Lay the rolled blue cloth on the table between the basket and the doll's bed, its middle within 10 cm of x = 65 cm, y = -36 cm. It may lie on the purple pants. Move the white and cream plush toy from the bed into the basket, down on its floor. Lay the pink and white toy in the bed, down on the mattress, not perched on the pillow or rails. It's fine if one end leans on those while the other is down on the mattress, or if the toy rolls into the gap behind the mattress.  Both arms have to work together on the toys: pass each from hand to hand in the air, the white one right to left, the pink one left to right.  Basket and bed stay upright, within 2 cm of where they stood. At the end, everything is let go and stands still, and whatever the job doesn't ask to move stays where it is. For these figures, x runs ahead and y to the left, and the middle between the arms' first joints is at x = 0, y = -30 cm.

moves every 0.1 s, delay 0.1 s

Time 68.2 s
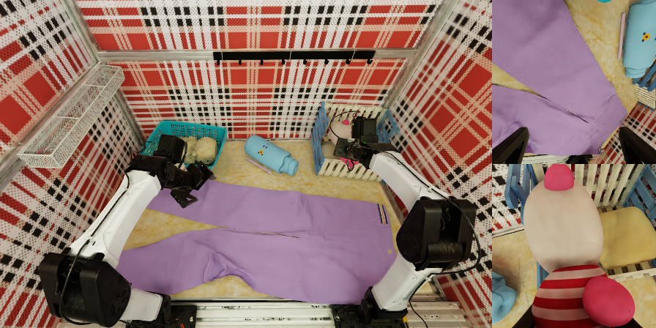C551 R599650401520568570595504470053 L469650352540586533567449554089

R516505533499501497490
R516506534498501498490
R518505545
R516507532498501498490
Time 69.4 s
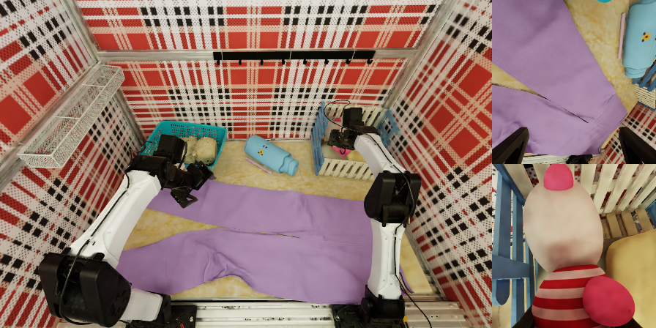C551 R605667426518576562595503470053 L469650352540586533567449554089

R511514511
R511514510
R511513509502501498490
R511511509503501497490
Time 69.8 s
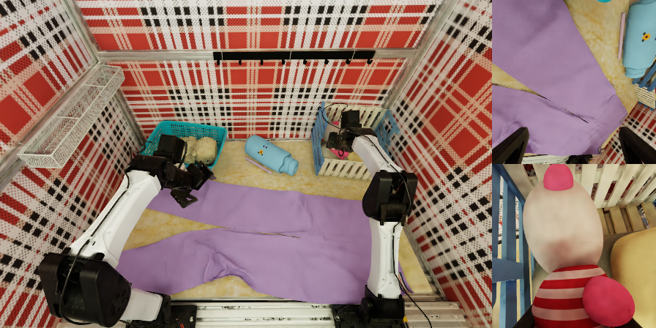C551 R604671426517578560595503470053 L469650352540586533567449554089

R511514509503501497490
R512518507502501497490
R511519506501501497490
R511516506501502497490
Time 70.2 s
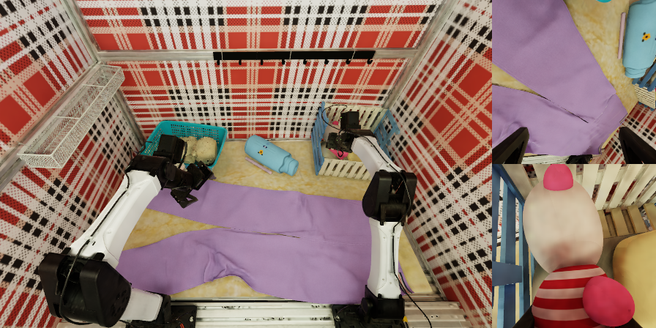C551 R604672427517577562595503470053 L469650352540586533567449554089

R511514505501502497490
R511514505501501497490
R511514504500501497490
R511513504500502497490
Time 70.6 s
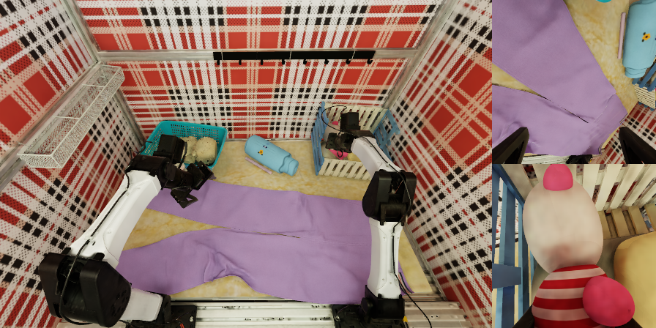C551 R604672427517576562595503470053 L469650352540586533567449554089

R511513504
R510512503
R509509501
R506507498
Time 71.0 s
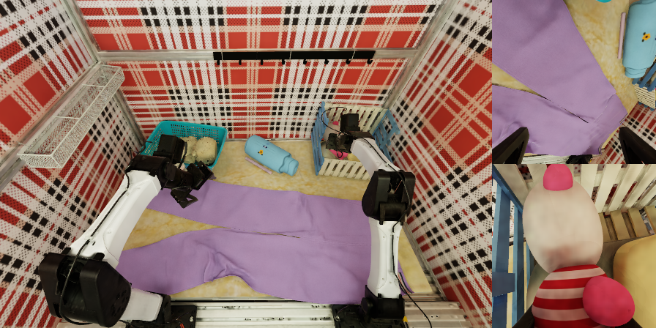C551 R606674429518575563595503470052 L469650352540586533567449554089

R504506497
R503505497
R502504497
R502504497
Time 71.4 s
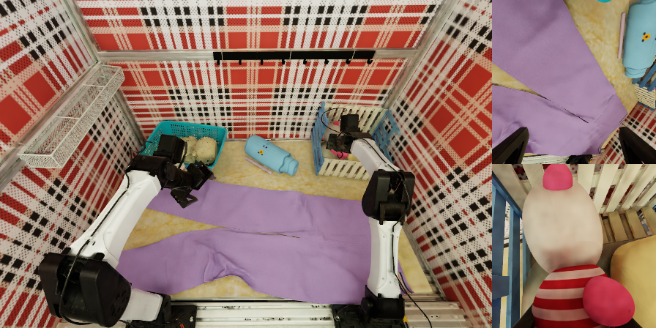C551 R607675429519575564595502469052 L469650352540586533567449554089

R501504497
R501504497
R501504497
R501504497
R500503498
R500503498
R499503498
R499503498
R499503498
R499503498
R499502498
R499502498
R499502499499499501520
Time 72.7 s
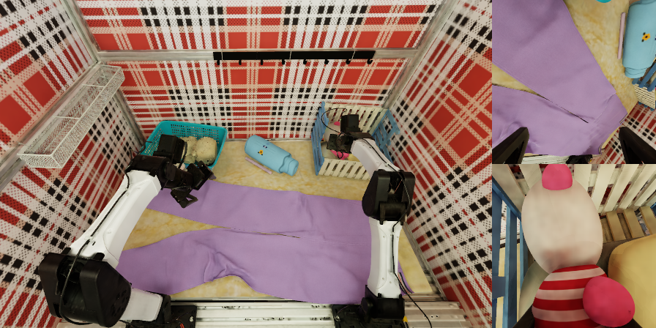C551 R607675429520575563595501468052 L469650352540586533567449554089

R499502499499499501520
R499502499499499501518
R498496503
R496492505503499501500
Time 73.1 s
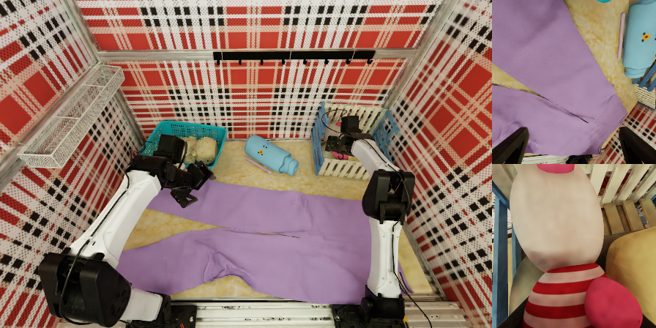C551 R608678427521577560595500468071 L469650352540586533567449554089

R495492505503499501500
R496492505504499501500
R495485501503499500500
R495477496503499500500
R493459485503499500500
R490441475503499501500
R488427463504499500500
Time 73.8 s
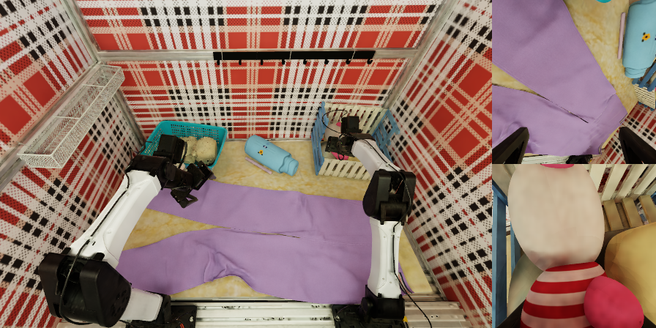C551 R608677425520578559595499468071 L469650352540586533567449554089

R489434473506499500500
R488438468506500500500
R489447461504500500500
R489452446
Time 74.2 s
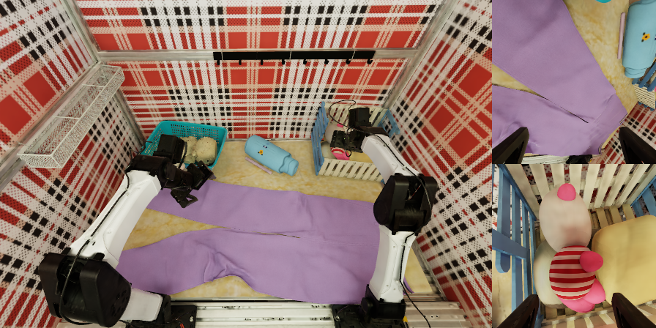C551 R606660415520577561595500469071 L469650352540586533567448554089

R490446441
R491439441505501500500
R492440442506502500500
R492447442504502500500
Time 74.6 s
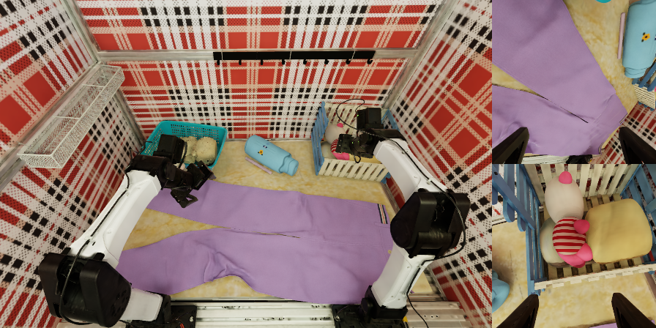C551 R603648398519578560595500470071 L469650352540586533567448554089

R494460451503502500500
R495470461
R498483476
R499490486
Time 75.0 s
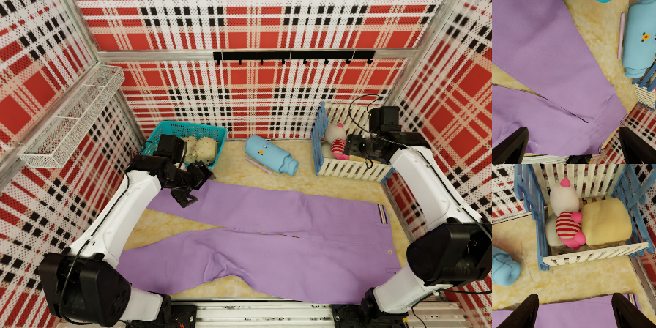C551 R601636385518576562595501470071 L469650352540586533567448554089

R499493492
R499492493
R499491494502502499500
R499490495503502499500
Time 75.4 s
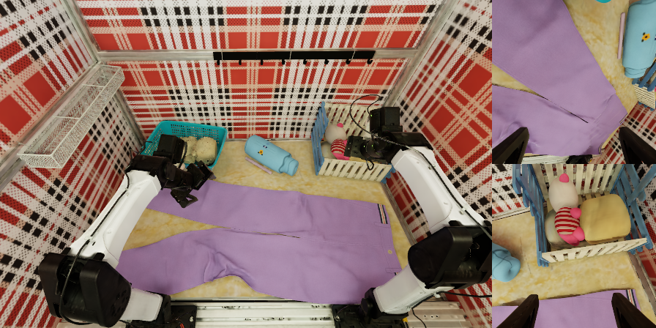C551 R601636383519577561595501470071 L469650352540586533567448554089

R499490495503502500500
R501490497503501500500
R501493499
R501498500
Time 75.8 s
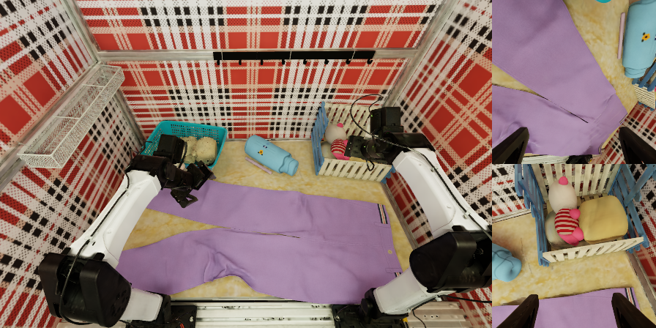C551 R600634382520576562595501469071 L469650352540586533567448554089

hold
hold
hold
hold
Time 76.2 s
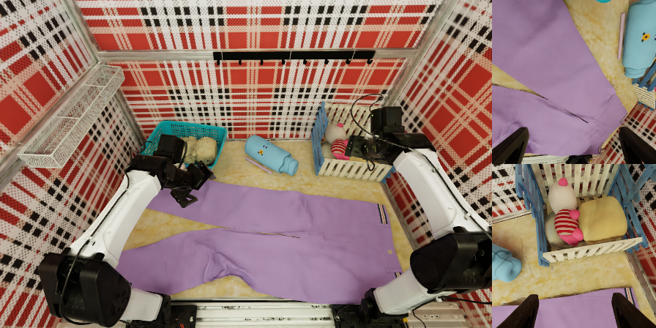C551 R600634381520576562595501469071 L469650352540586533567448554089

hold
hold
hold
hold
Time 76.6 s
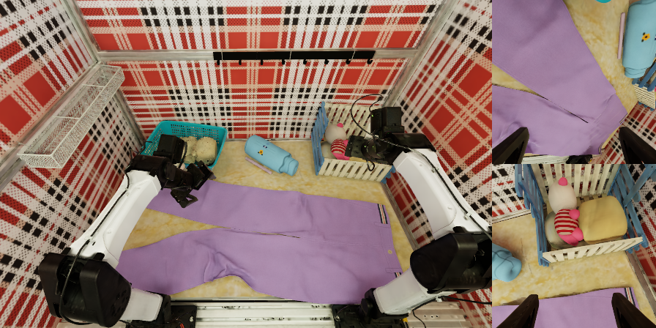C551 R600634381520576562595501469071 L469650352540586533567448554089

hold
hold
hold
hold
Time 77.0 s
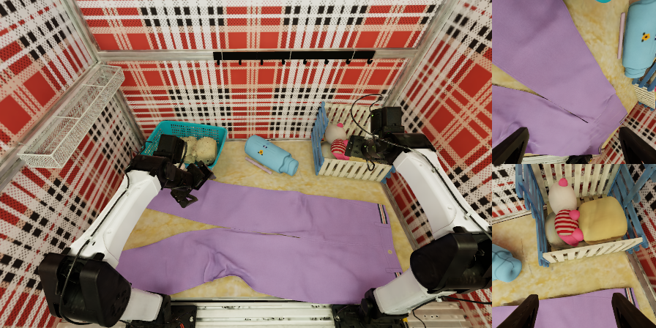C551 R600634382520575563595501469071 L469650352540586533567448554089

done
